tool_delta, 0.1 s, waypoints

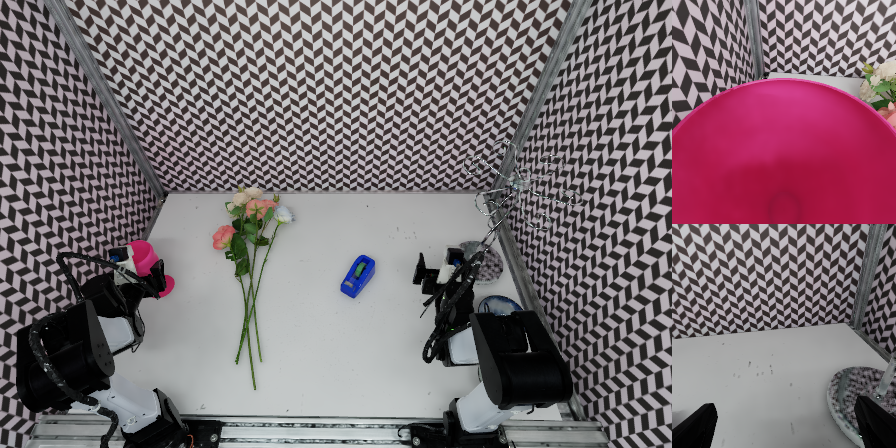R 251 738 501, 10 9 99, 100 1 -10, 93. L -516 761 505, -13 28 95, 99 0 14, 78. Camera 869, -1 77 64, 100 2 0

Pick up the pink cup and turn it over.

R499493497506498505500 L526502493501500500494
